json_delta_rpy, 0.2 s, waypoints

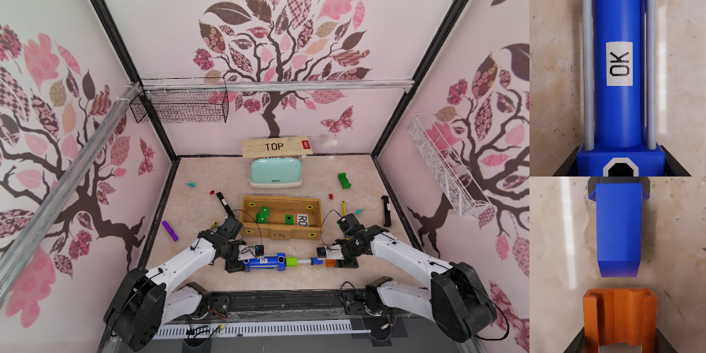R 145 -206 25, 0 26 -97, 100 0 0, 45. L 144 148 45, 0 -42 -91, -100 0 0, 54. Camera -128 71 888, 64 -1 -77, -2 -100 -1

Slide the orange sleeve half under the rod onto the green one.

{"right": {"position": {"x": -0.2, "y": 0.4, "z": 0.1}, "rotation": {"roll": 0.1, "pitch": 0.1, "yaw": 0.0}, "grip": 0.37}, "left": {"grip": 0.47}}
